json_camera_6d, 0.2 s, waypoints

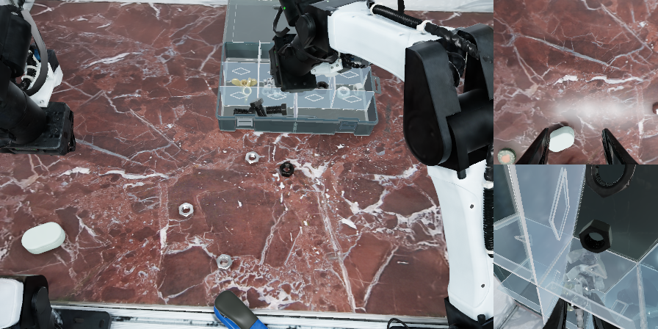R 59 -165 875, -31 18 93, 15 98 -14, 21. L -291 -30 684, 2 27 96, 100 4 -3, 49. Camera 708, 0 -53 -85
{"right": {"position": [0.059, -0.165, 0.875], "rotation": [0.940, -0.096, 0.327, 0.148, 0.979, -0.140], "gripper": 0.021}, "left": {"position": [-0.291, -0.030, 0.684], "rotation": [0.046, -0.962, 0.269, 0.999, 0.040, -0.028], "gripper": 0.049}}

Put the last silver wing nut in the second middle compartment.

{"right": {"position": [0.059, -0.168, 0.875], "rotation": [0.939, -0.092, 0.332, 0.143, 0.981, -0.133], "gripper": 0.010}, "left": {"position": [-0.291, -0.030, 0.684], "rotation": [0.046, -0.961, 0.271, 0.999, 0.040, -0.028], "gripper": 0.050}}
